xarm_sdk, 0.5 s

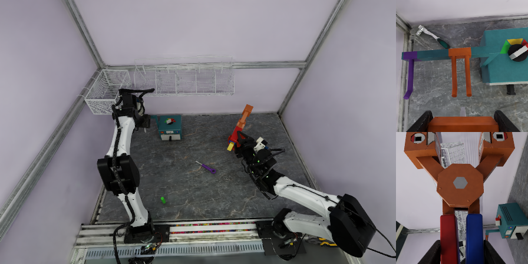R 351 -129 263, 96 29 3, -1 14 -99, 41. L 497 358 217, 57 2 -82, -4 -100 -5, 65. Camera -106 77 873, 63 -2 -78, -3 -100 0
right.set_servo_cartesian([350.7, -129.4, 262.8, -88.0, 7.8, -72.7])
right.set_gripper_position(358)
left.set_servo_cartesian([496.5, 358.2, 217.5, -176.2, -34.8, -4.5])
left.set_gripper_position(577)

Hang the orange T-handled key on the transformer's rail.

right.set_servo_cartesian([350.4, -129.6, 214.7, -88.6, 8.0, -68.1])
right.set_gripper_position(0)
left.set_servo_cartesian([520.5, 359.7, 220.4, -179.1, -32.6, -0.3])
left.set_gripper_position(446)
